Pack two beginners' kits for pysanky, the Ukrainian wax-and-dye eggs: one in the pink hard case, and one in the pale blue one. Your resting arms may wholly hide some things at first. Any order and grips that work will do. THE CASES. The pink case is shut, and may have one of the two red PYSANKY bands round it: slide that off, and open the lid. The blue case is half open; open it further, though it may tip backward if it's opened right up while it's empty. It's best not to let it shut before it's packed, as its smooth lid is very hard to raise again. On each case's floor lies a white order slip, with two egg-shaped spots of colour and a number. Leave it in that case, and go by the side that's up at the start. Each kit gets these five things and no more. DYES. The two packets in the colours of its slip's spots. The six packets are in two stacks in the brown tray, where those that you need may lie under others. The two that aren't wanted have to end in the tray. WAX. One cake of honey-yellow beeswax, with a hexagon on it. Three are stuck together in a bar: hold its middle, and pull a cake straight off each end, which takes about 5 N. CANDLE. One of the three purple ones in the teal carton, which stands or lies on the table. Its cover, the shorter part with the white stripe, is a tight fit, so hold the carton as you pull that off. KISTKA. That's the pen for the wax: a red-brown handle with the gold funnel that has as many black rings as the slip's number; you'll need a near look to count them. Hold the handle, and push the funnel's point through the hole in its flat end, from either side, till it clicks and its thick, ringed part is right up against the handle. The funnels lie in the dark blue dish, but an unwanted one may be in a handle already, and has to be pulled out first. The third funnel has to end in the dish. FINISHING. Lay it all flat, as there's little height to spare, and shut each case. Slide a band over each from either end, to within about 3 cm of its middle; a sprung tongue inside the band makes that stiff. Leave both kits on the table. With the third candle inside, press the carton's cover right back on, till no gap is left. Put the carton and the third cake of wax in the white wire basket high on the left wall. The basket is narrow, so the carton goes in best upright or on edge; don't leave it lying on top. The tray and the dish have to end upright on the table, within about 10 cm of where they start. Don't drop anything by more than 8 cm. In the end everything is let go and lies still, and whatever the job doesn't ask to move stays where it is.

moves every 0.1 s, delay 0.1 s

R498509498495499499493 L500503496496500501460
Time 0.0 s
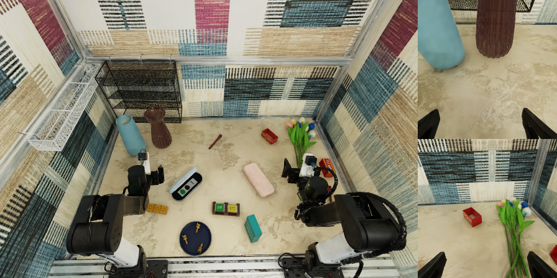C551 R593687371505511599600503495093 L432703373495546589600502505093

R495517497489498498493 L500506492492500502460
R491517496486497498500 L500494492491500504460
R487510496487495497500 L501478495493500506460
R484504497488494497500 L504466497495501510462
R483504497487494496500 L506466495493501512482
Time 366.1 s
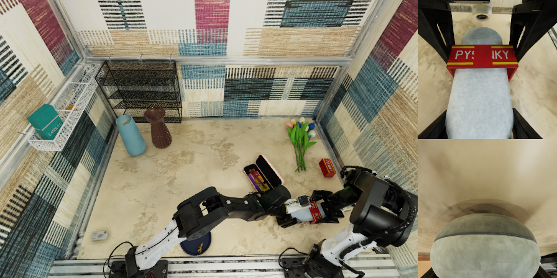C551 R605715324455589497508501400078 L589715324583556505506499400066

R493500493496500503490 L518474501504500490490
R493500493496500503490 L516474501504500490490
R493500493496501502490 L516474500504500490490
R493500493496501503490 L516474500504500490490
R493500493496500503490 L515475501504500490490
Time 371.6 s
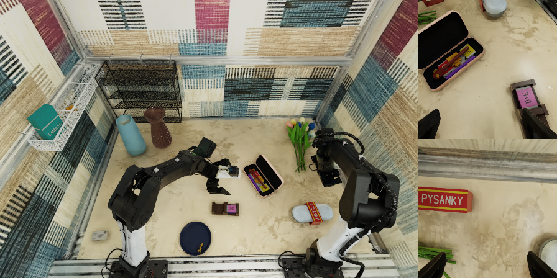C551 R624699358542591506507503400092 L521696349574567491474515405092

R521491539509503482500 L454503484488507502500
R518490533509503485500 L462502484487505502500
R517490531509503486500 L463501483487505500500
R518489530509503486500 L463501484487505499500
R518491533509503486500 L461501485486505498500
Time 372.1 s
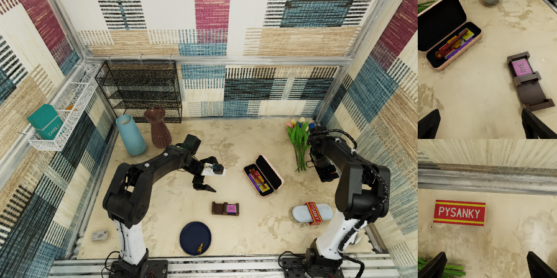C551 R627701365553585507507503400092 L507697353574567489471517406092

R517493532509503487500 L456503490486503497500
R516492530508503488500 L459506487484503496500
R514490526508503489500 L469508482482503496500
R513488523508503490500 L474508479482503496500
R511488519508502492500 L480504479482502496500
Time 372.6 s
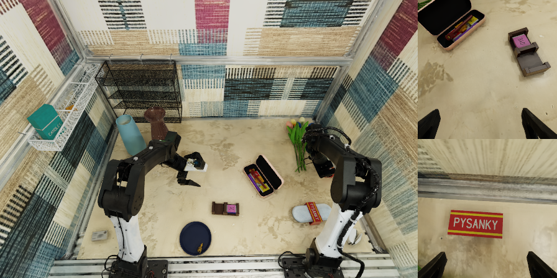C551 R630703372560580507507504400092 L492698359576564491472521407092

R510488517508502493500 L482502480482502496500
R510489516508502493500 L486501480482501496500
R509489515507502494500 L489502478482501496500
R509490515507502494500 L492501477481500497500
R508490514506502494500 L493501478481500497500
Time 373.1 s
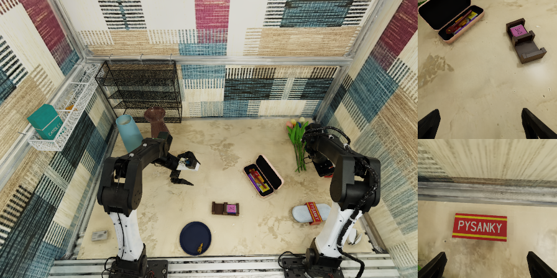C551 R631703373561579508507505400092 L485699361577563491471523407092

R508489514507502494500 L493501480481499497500
R508488514507502495500 L494501479481499496500
R508488513507502495500 L494501479481499496500
R507490512506502496500 L494500479481499496500
R505494507504501497500 L497500479481499496500
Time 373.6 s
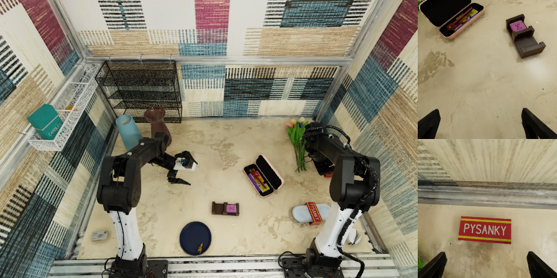C551 R632702375563577510507508401092 L482700362578562492471523407092

R503498503 L499499478480499497500
L501499476480500497500
L501499476480500497500
R500502498 L501499476480500497500
R500502498 L501499476480499497500
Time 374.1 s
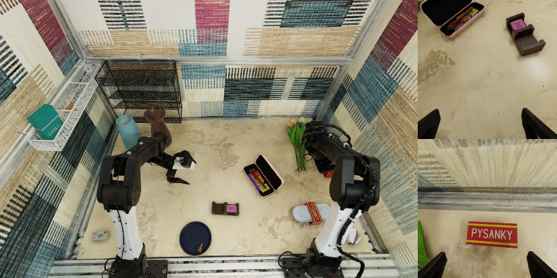C551 R633700377565575512506511401092 L481700363578562491471523407092

R500502498 L501499477482499497500
R500502498 L500497478484499498500
R500502498 L500497481486499499500
R500502498 L499498483488500500500
R499502498 L499499486491500501500
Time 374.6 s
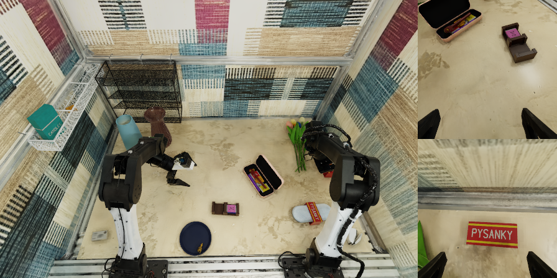C551 R633700377565575512506511401092 L482700360580558486472515405092

R499502499 L499499490493500501500
R499502499 L499499493496500501500
L499499496
hold
hold
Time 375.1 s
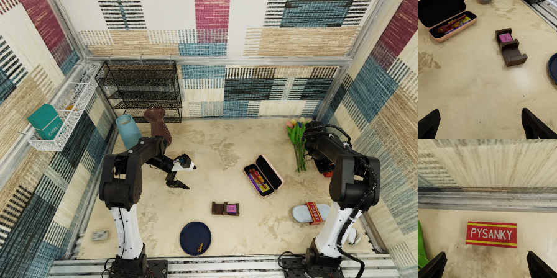C551 R633700377565575512506511401092 L481699357580558482472508404092

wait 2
R500503499499501500500
R501507498
R503514498497502501500
R506519499496503501500
R507521500495503501500
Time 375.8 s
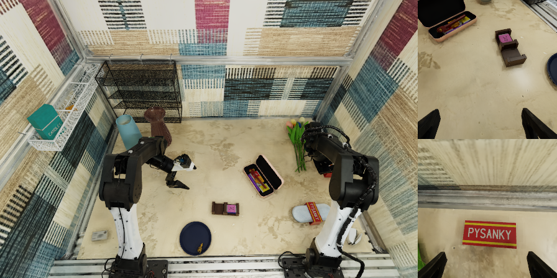C551 R633703376565575510506508400092 L481699356580557481472507404092

R508517501496503501500
R507510504
R505503506
R504504504500501500500
R504504505500501500500
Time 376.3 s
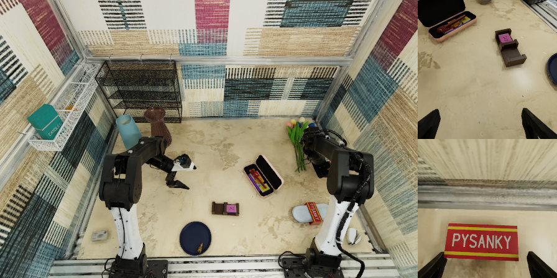C551 R635711375565576503503502400092 L481699356580557481472507404092

R504505506499501501500
R505503506
R505501506
R504500505501501500500
R502500505
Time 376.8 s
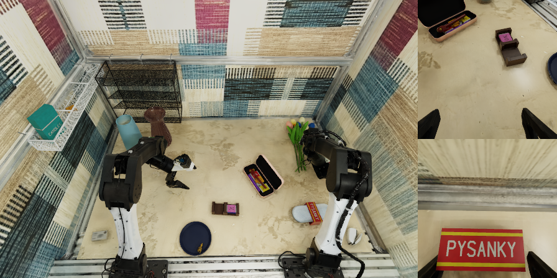C551 R636714375564576501502499400092 L481700357579558482472508404092

R501499506
R501497506
R502495507
R501495507
R501495507
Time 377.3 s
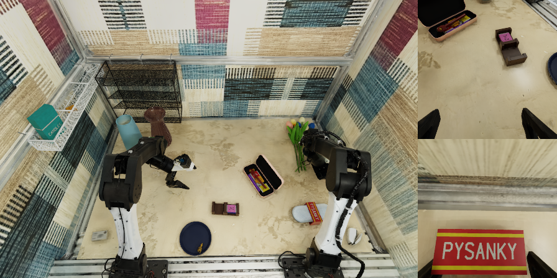C551 R636715375564577500502499400092 L481700357579558482472508404092

R501496505
R501498502
hold
hold
hold
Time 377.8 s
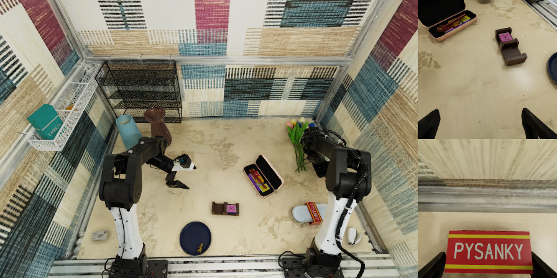C551 R637713376565576502502501400092 L481700357579558482472508404092

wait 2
R500500500500500500493
R500500500500500500493
R500500500500500500486
R500500500500500500486
R500500500500500500486
R499500500500500500486
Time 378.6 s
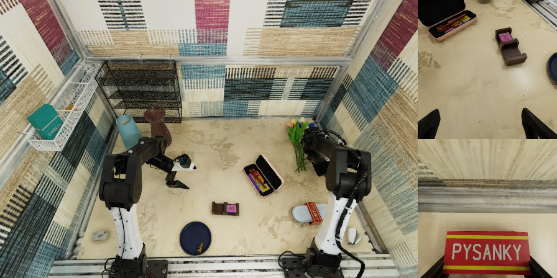C551 R637713376565576502502501400078 L481700357579558482472508404092

R499500500500500500493
R500500500500500500493
R499496498498500501493
R499492496497499501490
R496480500498496501490
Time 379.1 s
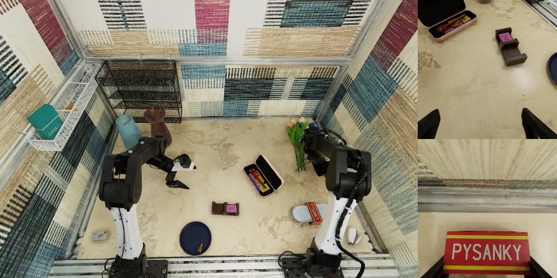C551 R637713376564577501502500400078 L481700357579558482472508404092

R494471503500493500490
R483463503501486500490
R473456502502480499490
R463453500502475499490
R458458499501472499490
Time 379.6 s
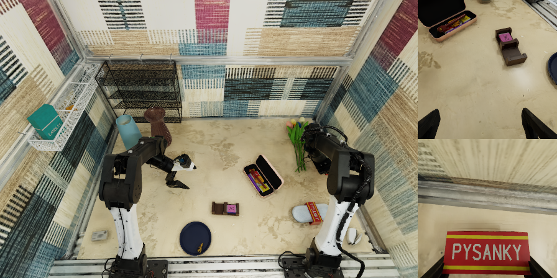C551 R632706376563577506513498401078 L481700357579558482472508404092

R460464499501472500490
R461468499501472500490
R461468500501472500490
R460468501502472499490
R460470501503472499490
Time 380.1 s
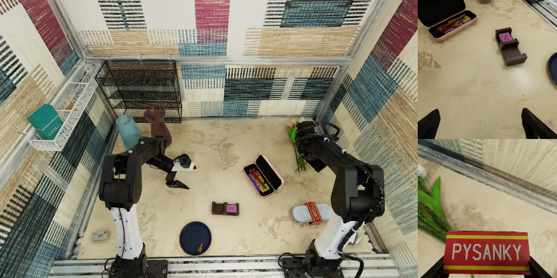C551 R617694376557578526544498410078 L481699357579558482472508404092

R461473500503472500490
R462475500503472500490
R462476501503471500490
R462479501503471500490
R462480501504471500490
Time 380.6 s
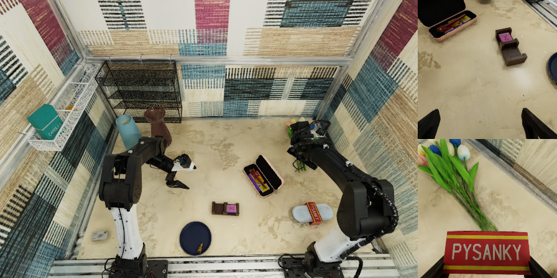C551 R603687375545578543571498429078 L481699357579558482472508404092

R462482501504471500490
R461482501504470500490
R461483501505470500490
R461484501505470501490
R461485501506470501490
